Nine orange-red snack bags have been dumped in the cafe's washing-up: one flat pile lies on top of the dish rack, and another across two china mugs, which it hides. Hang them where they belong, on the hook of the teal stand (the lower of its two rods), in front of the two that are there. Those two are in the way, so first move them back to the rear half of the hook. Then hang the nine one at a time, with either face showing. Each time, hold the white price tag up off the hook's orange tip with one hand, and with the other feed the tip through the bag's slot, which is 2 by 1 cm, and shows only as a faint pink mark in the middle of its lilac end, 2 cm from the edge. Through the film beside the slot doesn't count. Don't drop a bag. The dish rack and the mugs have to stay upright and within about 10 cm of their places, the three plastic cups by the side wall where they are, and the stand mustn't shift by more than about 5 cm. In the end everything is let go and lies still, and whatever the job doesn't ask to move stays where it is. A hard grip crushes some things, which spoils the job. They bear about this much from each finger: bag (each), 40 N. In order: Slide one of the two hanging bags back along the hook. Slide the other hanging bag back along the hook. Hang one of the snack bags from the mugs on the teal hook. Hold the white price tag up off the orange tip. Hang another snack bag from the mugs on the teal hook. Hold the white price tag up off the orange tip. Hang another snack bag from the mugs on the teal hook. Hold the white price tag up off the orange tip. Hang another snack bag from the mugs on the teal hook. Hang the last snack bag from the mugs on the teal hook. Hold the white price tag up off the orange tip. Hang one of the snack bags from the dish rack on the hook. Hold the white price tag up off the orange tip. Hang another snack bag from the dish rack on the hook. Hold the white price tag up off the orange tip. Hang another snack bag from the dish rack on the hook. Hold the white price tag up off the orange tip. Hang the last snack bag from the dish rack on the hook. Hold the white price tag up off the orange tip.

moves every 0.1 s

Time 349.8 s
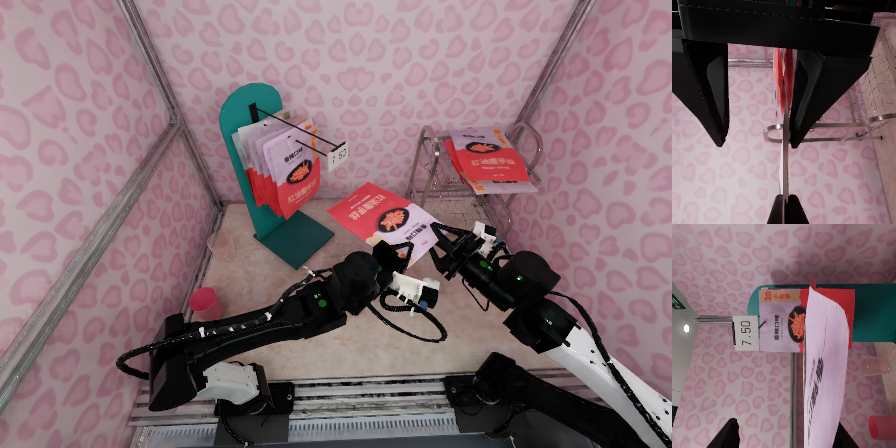C550 R549621345439494579496600505048 L541626338573505568499600495004

R499505502 L499490500502499498500
R499506502 L499490500502499498500
R500506503 L499490500502499498500
R500505502 L499490500502499498500
R505506495 L499490500502499498500
R510508488 L500490500502499497500
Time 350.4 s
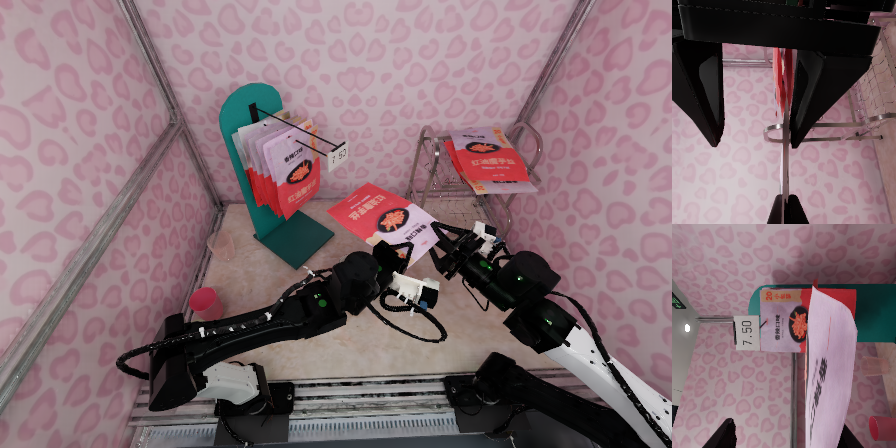C550 R549621345439493579496600505050 L541626338573505568498600495004

R513512484 L487486493496499492500
R515514482497500498500 L475481486491498487500
R510517488496500497500 L472483486490498486500
R505524493494500496500 L468486482487498484500
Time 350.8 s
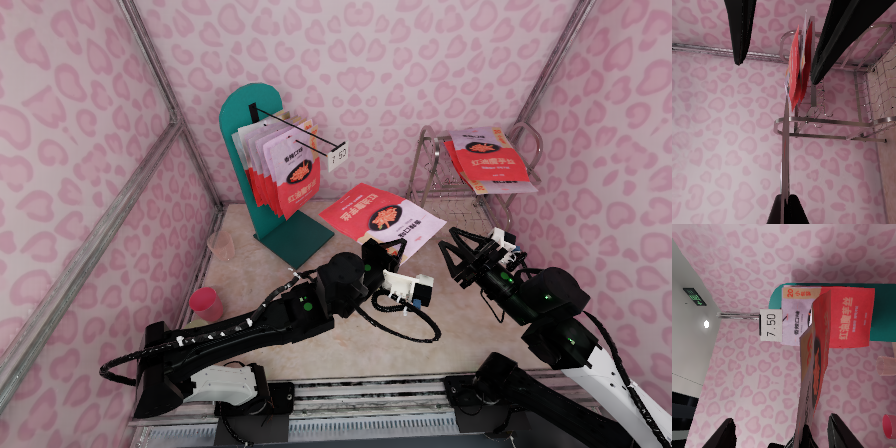C550 R555617338440485578491599512050 L534618335572498569511599491004

R502530496492500494500 L469496481484499485500
R502529497492500495500 L478508484484500490500
R496521503495499497500 L476509485482500489500
R489519510496499498500 L474507486481500488500
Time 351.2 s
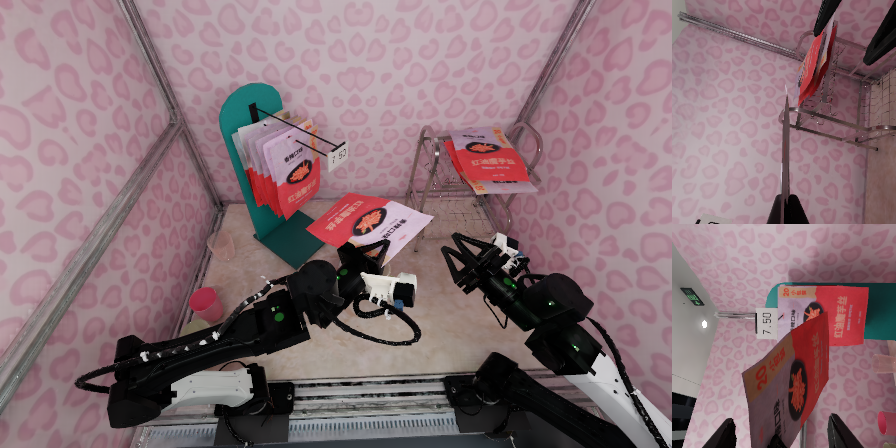C550 R556619336440486578492599511050 L524612330571495571527594480004

R488518511496499498500 L481511489484501491500
R484512516498499500500 L479510492483501489500
R481506519500498501500 L477511494481500488500
R476503523502498503500 L475513498478501486500
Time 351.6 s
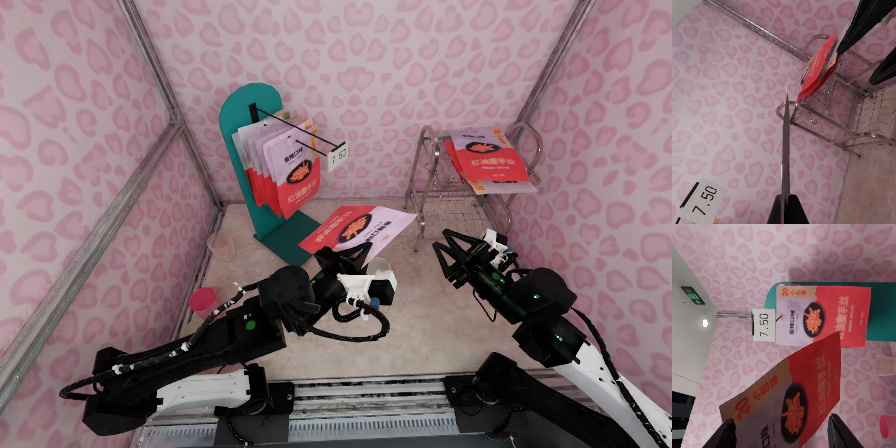C550 R552620341439485578491599512050 L514609326570493571541585468004

R474501524503497504500 L472511502477501484500
R472498524504497505500 L474512509477501483500
R472492524505496506500 L477514514476502483500
R469489525506496507500 L481516516476504483500
